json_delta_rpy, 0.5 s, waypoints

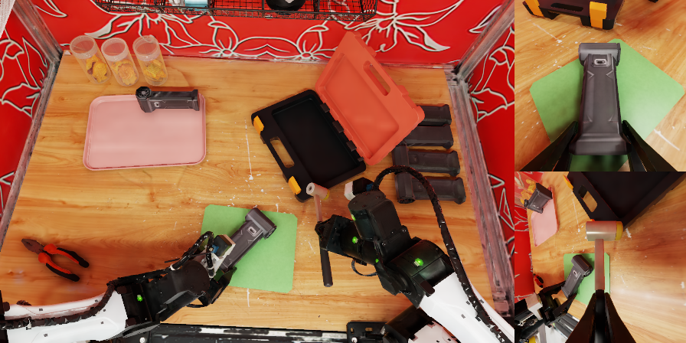R 205 -148 116, 44 44 -78, -12 -84 -53, 12. L 156 61 24, 53 -53 -67, -70 -71 1, 62. Camera -2 -4 852, 41 -1 -91, 0 -100 2

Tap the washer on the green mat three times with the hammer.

{"right": {"position": {"x": -6.5, "y": -78.6, "z": -59.1}, "rotation": {"roll": -35.0, "pitch": -12.3, "yaw": -2.5}, "grip": 0.00}, "left": {"grip": 0.23}}
